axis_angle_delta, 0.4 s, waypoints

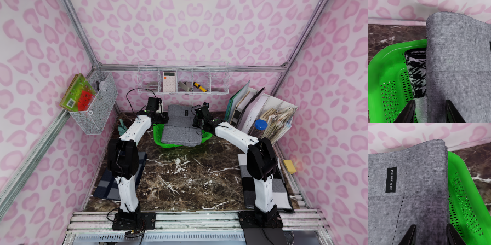R 499 -34 166, 74 13 -66, -6 -97 -25, 35. L 524 178 164, 60 -28 -75, -12 -96 26, 36. Camera -122 60 882, 65 0 -76, -1 -100 -1

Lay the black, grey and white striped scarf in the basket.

right position: -1.0 -1.6 3.1; rotation: -0.71 0.12 -0.69 0.6; gripper: 3.6
left position: -1.3 -0.1 3.2; rotation: 0.46 0.53 0.71 0.4; gripper: 3.6
